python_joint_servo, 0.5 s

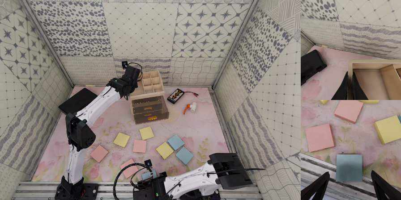R joints 101 82 43 -47 32 80, 45 -68 52, 50 15 -86, 32 -95 2, 93. L joints -34 125 129 -44 -40 -27, 531 80 273, 83 20 -52, 22 -97 -1, 10. Camera -114 -55 872, 64 0 -77, 0 -100 1
right.servo_j([1.755, 1.432, 0.746, -0.812, 0.559, 1.390])
right.gripper.move(0.093)
left.servo_j([-0.594, 2.178, 2.245, -0.773, -0.698, -0.475])
left.gripper.move(0.010)

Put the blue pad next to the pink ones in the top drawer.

right.servo_j([1.731, 1.495, 0.666, -0.632, 0.526, 1.362])
left.servo_j([-0.600, 2.176, 2.245, -0.774, -0.697, -0.475])
left.gripper.move(0.003)
